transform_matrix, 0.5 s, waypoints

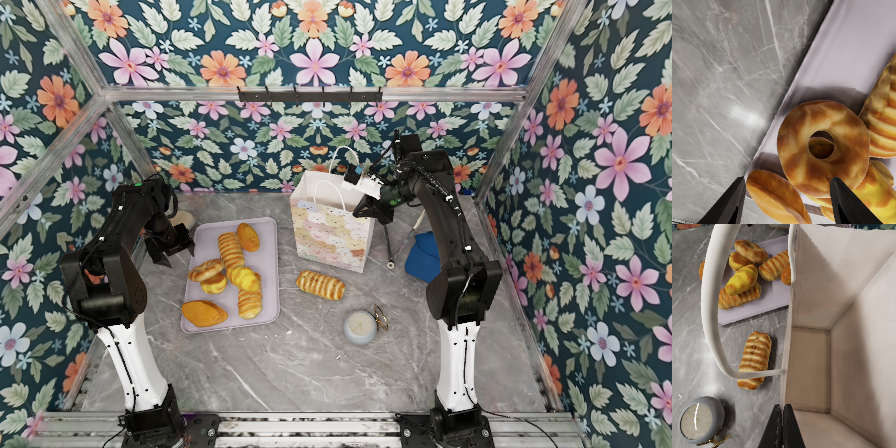R 432 -114 270, 12 69 -71, 98 -19 -2, 2. L 401 371 114, -2 -3 -100, 55 -84 2, 60. Camera -105 -61 893, 63 0 -78, 0 -100 0
right matrix: 0.152 0.982 0.116 0.432 0.699 -0.190 0.690 -0.114 0.699 -0.024 -0.715 0.270; gripper: 0.002
left matrix: 0.836 0.548 -0.021 0.401 0.547 -0.836 -0.033 0.371 -0.035 0.016 -0.999 0.114; gripper: 0.060

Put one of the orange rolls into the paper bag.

right matrix: 0.156 0.980 0.121 0.433 0.704 -0.196 0.683 -0.115 0.693 -0.022 -0.721 0.268; gripper: 0.000
left matrix: 0.844 0.534 -0.044 0.394 0.530 -0.844 -0.075 0.363 -0.077 0.040 -0.996 0.118
